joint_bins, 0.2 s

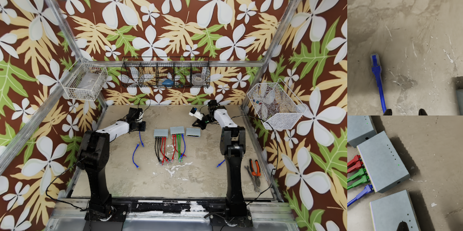R joints 3 141 122 -57 -42 -57, 515 -152 74, 12 68 -72, 92 -35 -17, 0. L joints -11 117 81 -18 -2 -6, 501 207 70, 56 -9 -82, -11 -99 3, 24. Camera -97 -48 886, 65 4 -76, 4 -100 -2

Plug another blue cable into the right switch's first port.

128 129 129 127 128 128 0 130 132 123 135 118 121 66
